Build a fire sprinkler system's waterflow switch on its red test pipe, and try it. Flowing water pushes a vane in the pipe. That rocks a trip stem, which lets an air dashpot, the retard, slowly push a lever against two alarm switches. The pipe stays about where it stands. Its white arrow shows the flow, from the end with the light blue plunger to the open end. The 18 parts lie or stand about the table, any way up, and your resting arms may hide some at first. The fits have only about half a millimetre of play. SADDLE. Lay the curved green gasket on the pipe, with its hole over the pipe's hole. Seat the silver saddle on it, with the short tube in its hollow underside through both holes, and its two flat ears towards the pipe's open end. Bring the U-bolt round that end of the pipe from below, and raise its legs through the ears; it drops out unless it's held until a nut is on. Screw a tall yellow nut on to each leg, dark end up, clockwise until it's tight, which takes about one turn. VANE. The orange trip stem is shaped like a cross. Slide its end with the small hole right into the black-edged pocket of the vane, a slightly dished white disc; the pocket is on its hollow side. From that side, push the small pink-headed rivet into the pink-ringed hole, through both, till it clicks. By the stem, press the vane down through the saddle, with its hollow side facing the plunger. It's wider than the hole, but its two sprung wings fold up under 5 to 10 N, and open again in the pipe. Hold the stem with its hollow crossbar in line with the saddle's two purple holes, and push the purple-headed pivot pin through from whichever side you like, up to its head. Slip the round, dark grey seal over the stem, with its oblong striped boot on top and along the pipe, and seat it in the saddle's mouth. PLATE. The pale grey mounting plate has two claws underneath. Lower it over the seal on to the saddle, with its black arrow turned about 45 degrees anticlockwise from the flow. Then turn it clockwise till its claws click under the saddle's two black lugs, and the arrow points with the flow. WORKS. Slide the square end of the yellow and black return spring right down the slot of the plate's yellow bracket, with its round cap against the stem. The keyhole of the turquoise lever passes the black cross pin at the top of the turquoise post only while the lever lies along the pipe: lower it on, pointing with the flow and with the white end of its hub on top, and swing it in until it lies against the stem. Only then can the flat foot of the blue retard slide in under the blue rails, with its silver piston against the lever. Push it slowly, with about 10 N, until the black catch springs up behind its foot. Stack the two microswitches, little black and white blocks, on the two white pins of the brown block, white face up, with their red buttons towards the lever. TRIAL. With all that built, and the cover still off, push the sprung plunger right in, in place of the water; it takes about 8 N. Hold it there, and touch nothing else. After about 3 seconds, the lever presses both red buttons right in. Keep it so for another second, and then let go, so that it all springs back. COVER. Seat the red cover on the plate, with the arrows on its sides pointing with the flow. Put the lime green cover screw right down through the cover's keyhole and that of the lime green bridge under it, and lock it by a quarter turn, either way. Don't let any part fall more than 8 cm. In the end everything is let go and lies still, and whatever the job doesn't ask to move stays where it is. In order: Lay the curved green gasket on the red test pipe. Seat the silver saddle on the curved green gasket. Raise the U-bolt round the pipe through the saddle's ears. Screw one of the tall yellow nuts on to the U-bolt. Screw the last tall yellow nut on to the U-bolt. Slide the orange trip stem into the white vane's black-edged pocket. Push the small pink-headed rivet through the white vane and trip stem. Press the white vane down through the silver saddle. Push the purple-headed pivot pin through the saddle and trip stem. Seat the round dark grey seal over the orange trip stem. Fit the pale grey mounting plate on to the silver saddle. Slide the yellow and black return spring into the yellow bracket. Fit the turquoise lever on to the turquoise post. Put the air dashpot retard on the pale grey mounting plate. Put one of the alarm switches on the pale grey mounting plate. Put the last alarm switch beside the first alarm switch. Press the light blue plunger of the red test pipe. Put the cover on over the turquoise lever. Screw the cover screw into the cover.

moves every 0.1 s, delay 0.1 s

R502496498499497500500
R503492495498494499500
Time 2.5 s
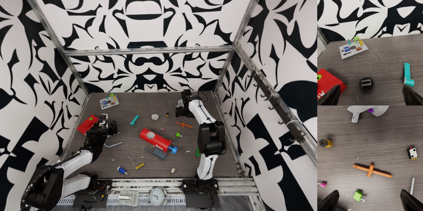C551 R540701388501597524600501494090 L412695379503530595599510494090

R509490481496485498500
R515487467495477497500
R522489451494471497500
R525491437493466496500
R525497433493464497500
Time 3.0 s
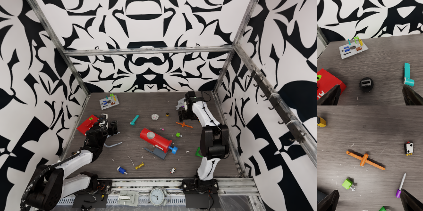C551 R545701379500598517599497513090 L412695379503530595599510494090

R524503433492463497500
R523508434492463497500
R522510435492463497500
R521512436492462498500
R522513436492462498500
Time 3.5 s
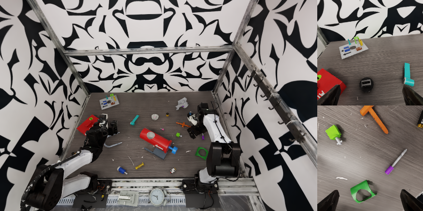C551 R557704355500600507586496551090 L412695379503530595599510494090

R519516442492462498500
R516517448492462498500
R509513464494468499500
R505510476495474499500
R501504487497482499500
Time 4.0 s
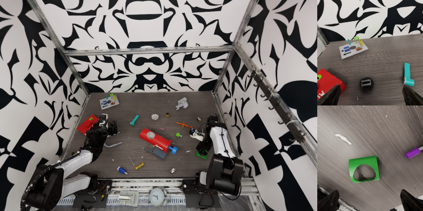C551 R565711337501600499561500579090 L412695379503530595599510494090

R500501492498489499500
R500499494499494499500
R500498494499497500500
R499499493
R499498493
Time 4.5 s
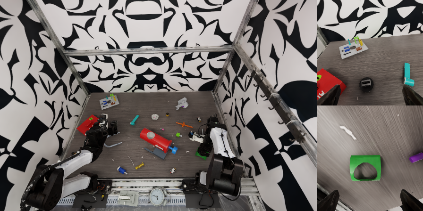C551 R565712336502600498551500586090 L412695379503530595599510494090

R499499493
R499499494
R499500494
R499500496
R500500498
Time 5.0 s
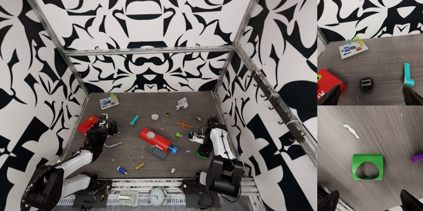C551 R565712334502600498550501586090 L412695379503530595599510494090

hold
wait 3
R501507500
R501513500501501500500
R501520500
R502521503
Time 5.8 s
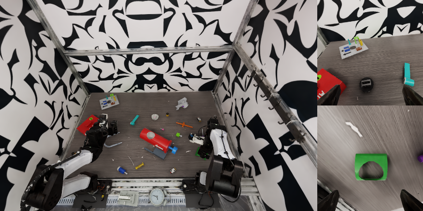C551 R565714333502600496551503586090 L412695379503530595599510494090

R502517506503501499500
R502515508503501499500
R502513508
R502513507
R501511506
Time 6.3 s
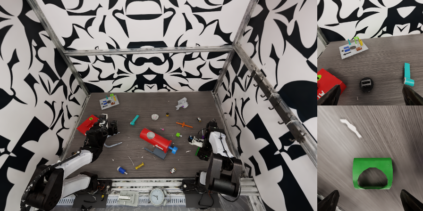C551 R565720332502600497551502586090 L412695379503530595599510494090

R501511505
R501511505
R501512504
R501509505
R501506505
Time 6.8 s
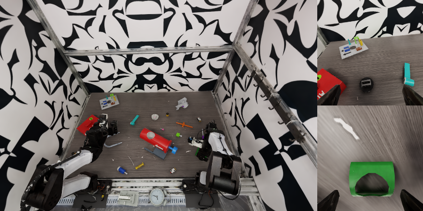C551 R565723332502600497551501586090 L412695379503530595599510494090

R501504505
R500503503
R500503503
R500503502
R500502501500501500460
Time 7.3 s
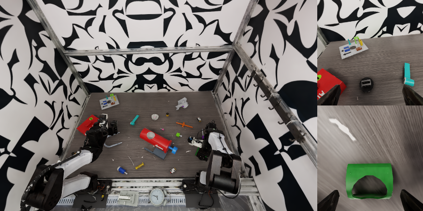C551 R566724333502600498551501586090 L412695379503530595599510494090

R500501500500501500460
R500500500500501500460
R500500500500500500460
R500500500500500500460
R500500500500500500460
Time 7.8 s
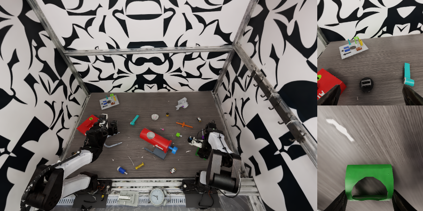C551 R566724334502600498552501585063 L412695379503530595599510494090

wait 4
R500494499
R500487498
R496471499
R492454502500499500490
R481441506501496500490
R470437504500493500490
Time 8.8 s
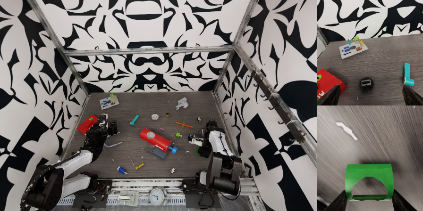C551 R565717335503600498552500586063 L412695379503530595599510494090

R457442500497484501490
R451447498496477501490
R446453499496469500490
R444459501495465499490
R444466503495462499490
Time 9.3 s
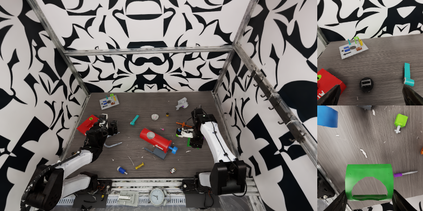C551 R545695340502600502523498597063 L412695379503530595599510494090

R444469505497459499490
R445473506498457499490
R444476507498456499490
R443480508499455498490
R443484509499454498490
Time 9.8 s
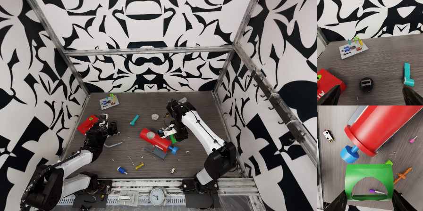C551 R519685346502600501469500595063 L412695379503530595599510494090

R442489510499453498490
R441492511499453499490
R445501510499459499490
R449507509500464499490
R459518506499476499490
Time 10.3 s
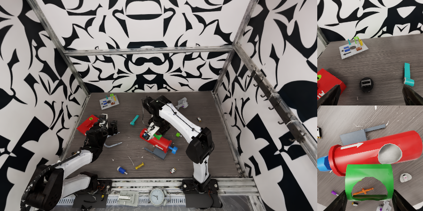C551 R492683352502600503424499565063 L412695379503530595599510494090

R465526506500485499490
R478525505500492499490
R486521505501495501490
R493513503501497501490
R497507502
